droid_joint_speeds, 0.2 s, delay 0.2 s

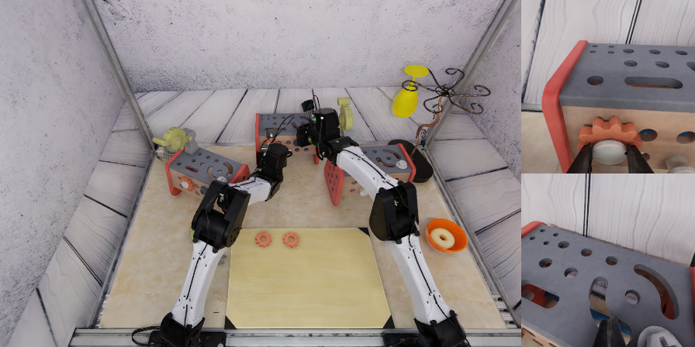R joints 23 151 141 -15 -1 0, 666 -29 169, 84 35 -41, 38 -93 0, 0. L joints -26 138 96 25 -30 -10, 618 85 124, 97 6 -22, 7 -100 1, 26. Camera -125 94 848, 65 2 -76, 1 -100 -2

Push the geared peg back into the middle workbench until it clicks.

[-0.01, 0.07, 0.05, 0.10, -0.01, 0.00, 1.00, 0.04, -0.02, -0.02, -0.01, 0.07, 0.05, 0.90]
